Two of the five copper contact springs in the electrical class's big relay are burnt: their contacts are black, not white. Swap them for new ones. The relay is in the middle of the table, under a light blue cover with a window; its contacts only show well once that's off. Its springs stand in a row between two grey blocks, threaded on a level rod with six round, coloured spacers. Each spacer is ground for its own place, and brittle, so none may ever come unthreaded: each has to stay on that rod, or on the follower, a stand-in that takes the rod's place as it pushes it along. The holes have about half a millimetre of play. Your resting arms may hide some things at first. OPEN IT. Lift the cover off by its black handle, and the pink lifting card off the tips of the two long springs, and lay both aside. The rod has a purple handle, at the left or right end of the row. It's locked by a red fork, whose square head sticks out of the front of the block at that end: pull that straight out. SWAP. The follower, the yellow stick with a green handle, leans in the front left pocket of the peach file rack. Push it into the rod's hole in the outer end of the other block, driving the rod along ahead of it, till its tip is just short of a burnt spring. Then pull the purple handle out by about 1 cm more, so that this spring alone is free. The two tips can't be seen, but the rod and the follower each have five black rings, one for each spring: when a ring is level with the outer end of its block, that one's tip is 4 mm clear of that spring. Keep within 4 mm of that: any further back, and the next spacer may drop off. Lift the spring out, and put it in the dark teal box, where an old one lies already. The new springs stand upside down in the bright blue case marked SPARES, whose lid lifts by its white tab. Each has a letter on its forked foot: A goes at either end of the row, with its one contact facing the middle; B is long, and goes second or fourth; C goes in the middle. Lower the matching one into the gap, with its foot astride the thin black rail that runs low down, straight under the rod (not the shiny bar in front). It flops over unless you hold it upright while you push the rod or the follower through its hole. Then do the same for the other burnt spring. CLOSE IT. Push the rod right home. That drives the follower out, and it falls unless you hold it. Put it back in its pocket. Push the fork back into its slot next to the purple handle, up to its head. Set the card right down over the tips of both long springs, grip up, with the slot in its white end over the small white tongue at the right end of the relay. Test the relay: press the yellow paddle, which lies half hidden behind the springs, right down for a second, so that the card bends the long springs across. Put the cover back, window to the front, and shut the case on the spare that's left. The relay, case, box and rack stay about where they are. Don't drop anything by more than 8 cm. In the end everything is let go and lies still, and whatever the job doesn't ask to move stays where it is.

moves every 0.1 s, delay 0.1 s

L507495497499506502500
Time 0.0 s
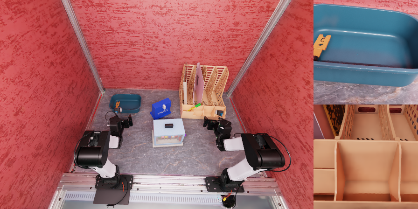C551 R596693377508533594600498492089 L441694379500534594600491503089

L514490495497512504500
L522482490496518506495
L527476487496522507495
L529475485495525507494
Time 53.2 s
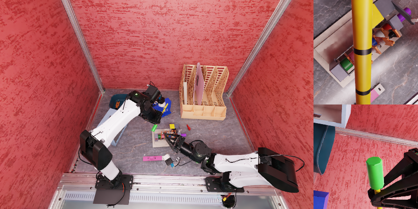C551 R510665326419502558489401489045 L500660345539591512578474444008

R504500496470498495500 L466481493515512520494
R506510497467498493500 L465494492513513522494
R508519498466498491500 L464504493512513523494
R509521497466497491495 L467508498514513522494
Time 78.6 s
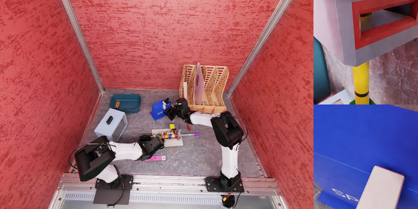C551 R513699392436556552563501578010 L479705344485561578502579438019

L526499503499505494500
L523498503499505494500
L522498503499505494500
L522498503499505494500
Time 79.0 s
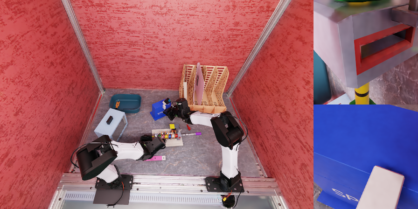C551 R513699392436556552563501578010 L480705345485561578502579438019

L523498503499505494500
L522498503499505494500
L522498503499505494500
L500500500500500500500
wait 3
R504490499499501499500 L499497500504501500500
R507479499498502499500 L498493500510501500500
R505470501498505499500 L498495502513501501500
R503460504500507500500 L498497504515500503500
R501453509502511501500 L498501504514499504500
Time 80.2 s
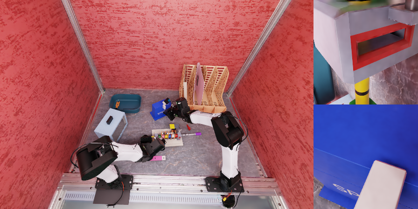C551 R513698392437560550564502577010 L480705344487556582502583444019

R499451511503514501500 L498503503513499504500
R497461515501517500500 L499505500508499503500
R496469518501518500500 L500507497503500503500
R495472523501520500500 L506504496496501500500
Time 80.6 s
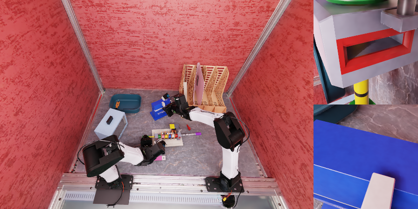C551 R511689395443560556571502570010 L480705345486545588501589455018

R494480524501521500500 L510502495492502498500
R492490524500520499500 L509500495487502498500
R492497522500518498500 L508499494483502498500
R493500521500514499500 L504500497484501500500
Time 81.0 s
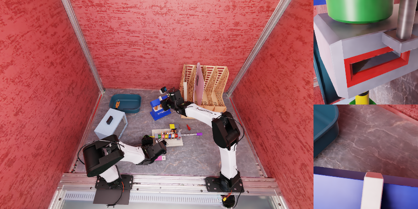C551 R507682403453558566582500558010 L482705344487550586502587450018

R495503520499511499500 L503501501486500502500
R501505514499508499500 L503501501491500502500
R505506508499506498500 L501501500494500502500
R508505502499505498500 L500501500497500502500
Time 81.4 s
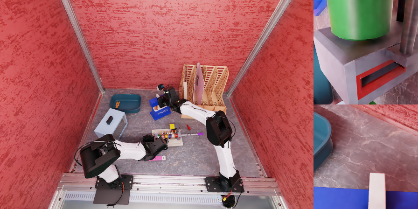C551 R503681408457557570585501552010 L484705344487560579503580440018

R508505502499504498500
R514498491498504498500
R521492480498504497500
R529489468497504497500
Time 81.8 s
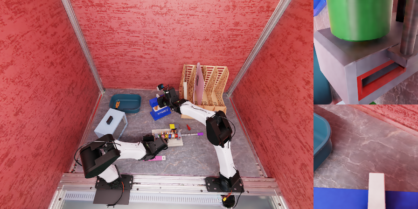C551 R503681407458557570586501551010 L484705344487561578502579439018

R533485460496504496500
R529479463497503498500
R524472466
R521472470501502500500
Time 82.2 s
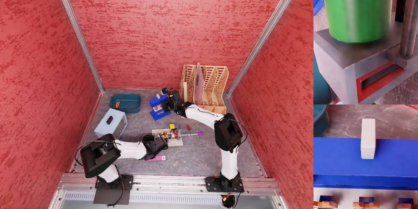C551 R511681396462563567587500550010 L484705345486561578502579438018

R520476473
R517480477500502500500
R516485480
R513487485
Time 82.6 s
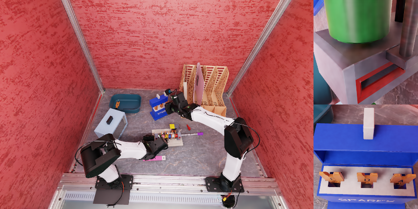C551 R515676389462564567587500550010 L484705345486561578502579438018

R511486487
R509484489
R509482489503501501500
R509481489503501502500
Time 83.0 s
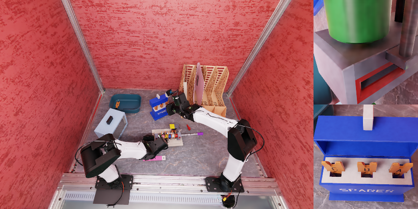C551 R517675386462565566587500549010 L484705345486561578502579438018

R509481489503501502500
R508480490504501502500
R507483492503501502500
R506486493503501501500
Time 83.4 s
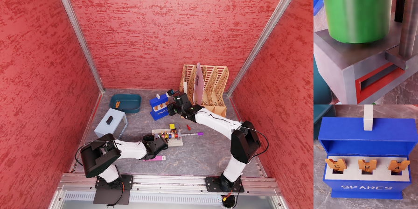C551 R518673384462564567587500550010 L484705345486561578502579438018

R506488495
R506489495
R506489495
R506489496
R504488497
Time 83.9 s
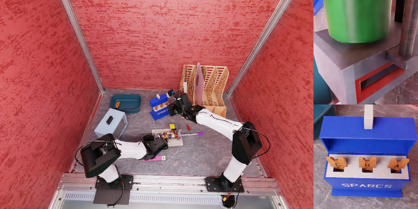C551 R519672383462563567587500550010 L484705345486561578502579438018

R502492499
R501498499
R500502500
R500503500
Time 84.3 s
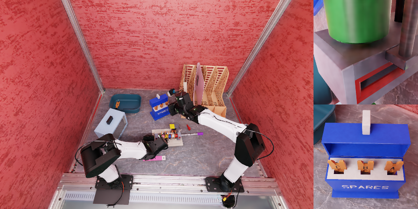C551 R519669383462561569587499549010 L484705345486561578502579438018

hold
hold
R508504496500495497500 L504500500
R516507491501489494500 L508500500
R527510484501485491500 L507499500
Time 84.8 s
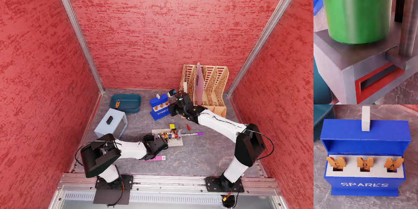C551 R520671382462563568587498550010 L484705345486561578501579438018

R533508482503483489500 L507499500
R528504483504484490500 L507499501
R526507481504482489506 L507499500
R527511479503481487506 L507499500500500497500
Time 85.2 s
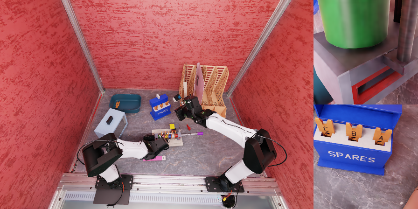C551 R531674376461566565580489559011 L484705345484561578500579438018

R525512480502482488500 L507499500500500497500
R528512480502482487505 L507500500500501497500
R529513478502481487505 L507499500500501497500
R526513479501482488500 L507499500500501497500
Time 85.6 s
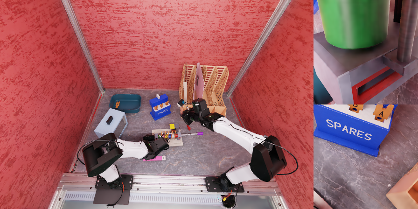C551 R541677371461568561569478569018 L484705345484561578500579438018

R527514477501482488505 L507499500500501497500
R529515476501481487505 L507499500500500497500
R526515477500482488500 L506499501
R528515476500481488505 L506499501
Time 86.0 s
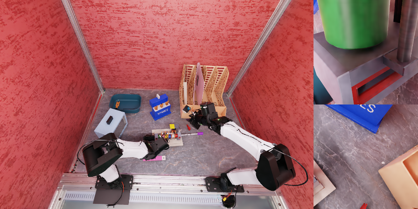C551 R551680365462572558557469576024 L484705345484561578500579438018

R528515475500480487505 L506499501500501497500
R524516475500481489500 L506499501500501497500
R526516475500481488500 L506499501500501497500
R527517474500480488500 L506499500500501497500
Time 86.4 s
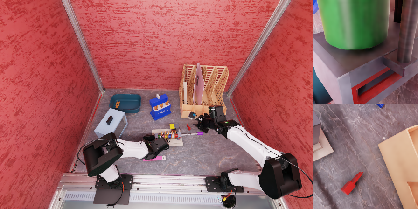C551 R561683359464575555542460582028 L484705345483561578500579438018

R524515475499481489500 L506499501500501497500
R526516474499481489509 L506499501500501497500
R527517473500479488509 L506499501500501497500
R523516474499481490500 L506499500500501497500
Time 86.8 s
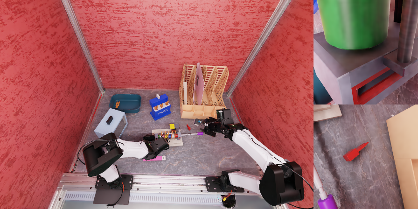C551 R572687354467579553526454585034 L484705345483561578500579438018

R522515476500482490500 L506499500500501497500
R518512480500482491500 L506499501500501497500
R516511481501483492500 L506499501500501497500
R514510484500485493500 L506499501500501497500
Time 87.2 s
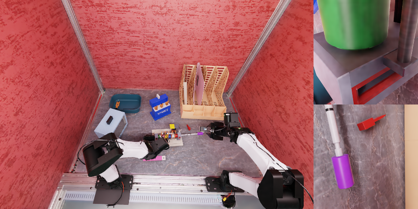C551 R581690349471581551509449586037 L484705345483561578500579438018

R506512487498488496505 L506499501500501497500
R500514490497490498505 L506499501500501497500
R497515492496493500500 L506499501500501497500
R497516494495495501500 L506499501500501497500
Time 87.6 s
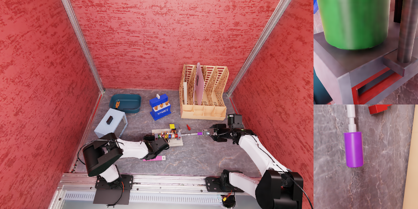C551 R585692347473582550498448585041 L484705345483561578500579438018

R497515496495496501500 L506499501500501497500
R497515497496497501500 L506499501500501497500
R498515497496497501500 L506499501500501497500
R499512497496498501500 L506499501500501497500
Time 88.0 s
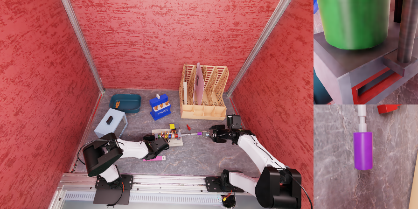C551 R585695347473583548496449586041 L484705345483561578500579438018

R499509497496498501500 L506499501500501497500
R498507497497498501500 L506499501500501497500
R498507496497498501500 L506499501500501497500
R498507495496498501500 L506499501500501497500
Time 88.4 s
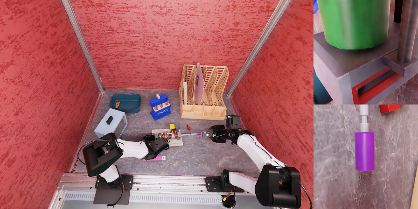C551 R585696347473583549496449586041 L484705345483561578500579438018

R499507495496499501500 L506499501500501497500
R499506495496499501500 L506499501500501497500
R498504495497499502500 L506499501500501497500
R498503496498499502500 L506499501500501497500
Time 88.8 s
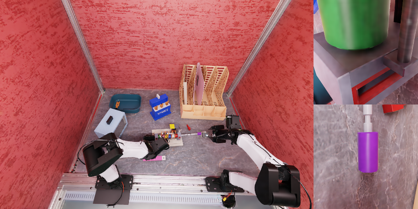C551 R585697347473584547495450586041 L484705345483561578500579438018

R498501497 L506499501500501497500
R498501498 L506499501500501497500
R499500499 L506499501500501497500
R499500499 L506499501500501497500
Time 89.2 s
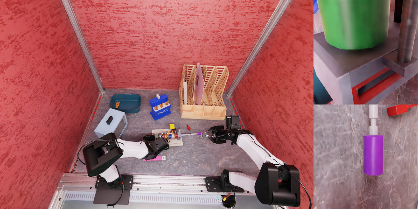C551 R584697346472584546495451587041 L484705345483561578500579438018

L506499501500501497500
L506499501500501497500
L506499501500501497500
L506499501500501497500
L502494501506500497500
L498488502511500497500
L496491503514500499500
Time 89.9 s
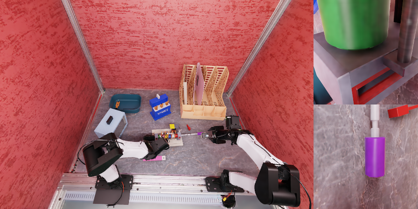C551 R584698346471584545495451587041 L484705345484560578500579439018

L495493504515500501500
L496495504515499501500
L496498504516499501500
L496500502513498501500
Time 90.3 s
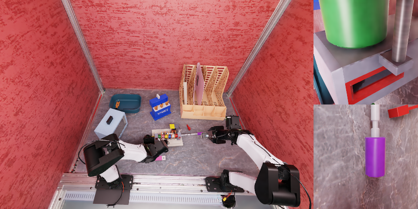C551 R584698346471584545495451587041 L484705345486552584499585448018

L496502500509498500500
L500501498502499499500
L503499498498500497500
L505499497496500496500
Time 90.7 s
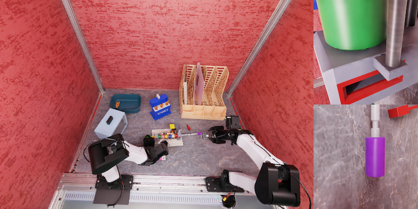C551 R584698346471584545495451587041 L484705345485544588499589455018

L506498497496500496500
L504498496491500497500
L501497496486500497500
L501498498485500498500
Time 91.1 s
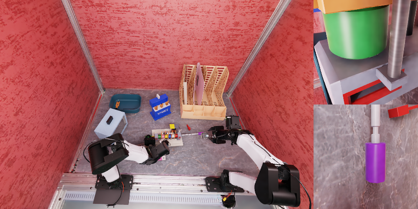C551 R584698346471584545495451587041 L486705345485549586500587451018

L499499499486499499500
L500499500490499499500
L498499500494499500500
L495499499497499500500
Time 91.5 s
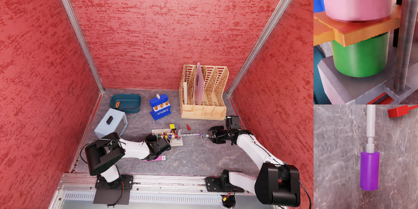C551 R584698346471584545495451587041 L487705345487560579501580440018

L495498499
L495498499
L495499499
L495499499
L495499499
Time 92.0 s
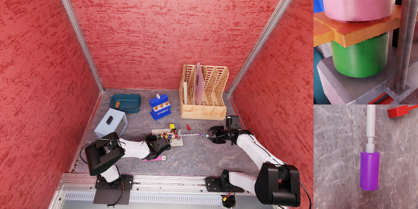C551 R584697346471584545495451587041 L487705345487561578501579438018

L496498499
L495499499
L495499499
L495499499
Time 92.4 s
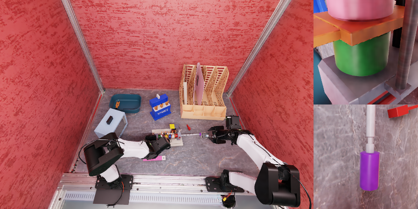C551 R584697346471584545495451587041 L487705345488562577502578437018

L496499499
L496499499
L496500499
L496499500
L497499500
L497499500
L497499500
L497499500
L497499500
L497499500
L497500501
L496500501
L497500501
L497500501
L496500501
L497500501
L497500501
L497500500
L497500500
L498500500
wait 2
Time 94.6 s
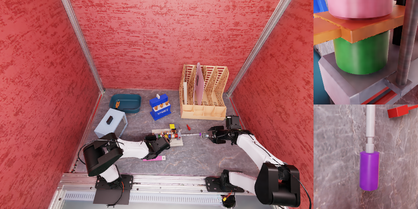C551 R584697346471584545495451587041 L487705345488562577503578437018

hold
R492506505500501499500 L503501499
R485511510500502498500 L507502498499501499500
R481517513 L506502499
R483521514500503499500 L506501499
R489522514500504500493 L506501499499500500509
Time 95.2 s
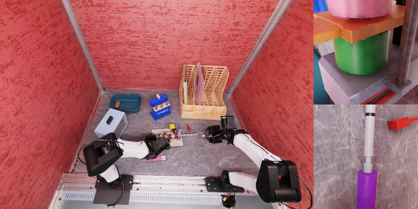C551 R579700348471584545492451587041 L487705345488562577503578437018

R492521513500503501493 L506501499499500500509
R495513511 L507502500499500499517
R497507508 L512502502499501495512
R498502505 L513502502499501494507
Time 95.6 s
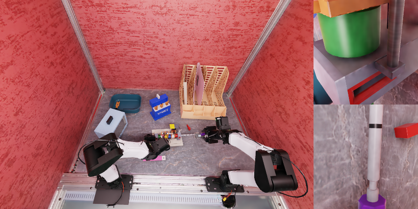C551 R577706350471585545494452587035 L485705344484562577499578438034

R499503502 L512502502499501494500
R499504501 L510502501499501495500
R499504500 L507502500499501496500
R499504499 L504502499
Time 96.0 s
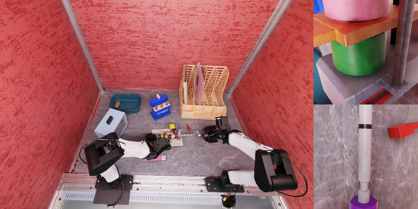C551 R577706352471584546494450587035 L487705344487562577501578438038

R500503499 L502501499
L501492489500499500500
L500483479
L505471475496500500500
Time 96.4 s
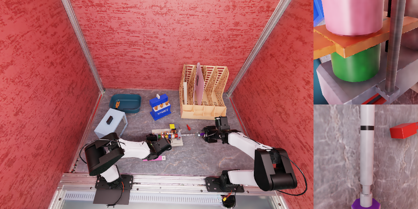C551 R577707351472584546495451587035 L490705343489563577502577437038

L505462478493500500500
L501465484492499500500
L502470491487500501500
L503474497482501503500
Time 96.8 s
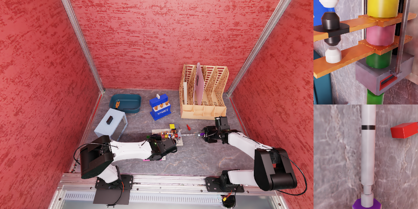C551 R577707351472584546495451587035 L496693338494567574505574433038

L505476500481501503500
L510477502480502501500
L511483499477504501500
L507490497479505502500
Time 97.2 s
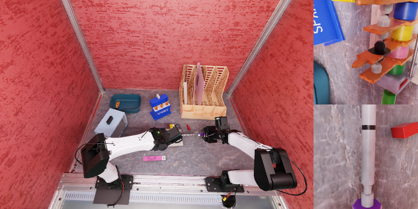C551 R577707351472584546495451587035 L503682340499578563510563423038

L512489498477505500500
L516490497475506499500
L523490500472506496505
L524492499471507495505
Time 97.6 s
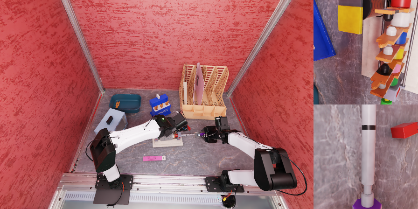C551 R577707351472584546495451587035 L513675343507589544512543411040

L524499496470507494500
L524505494470508494500
L513508490477507497500
L511510491480506497500
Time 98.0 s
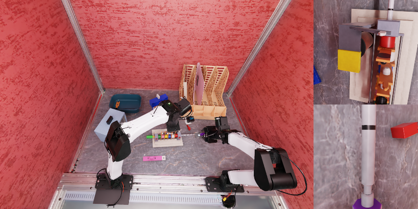C551 R577707351472584546495451587035 L524674347517596522512520403043

L509510492484505497500
L512508497486505496500
L510509499488504497500
L507508499489504498500
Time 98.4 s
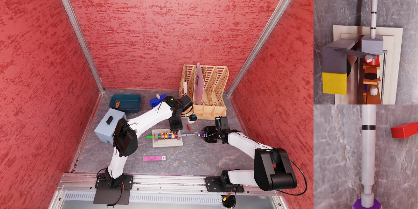C551 R577707351472584546495451587035 L529676347522597509510507401043

L503508498491503498500
L499509497493503499500
L497511496495503500500
L497513497495503500500
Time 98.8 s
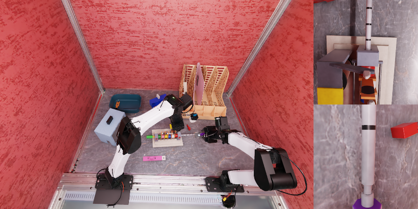C551 R577707351472584546495451587035 L531677347524597505510502401043

L497516497495503500500
L496515498496502501500
L495512498496502501500
L495509498497502501500
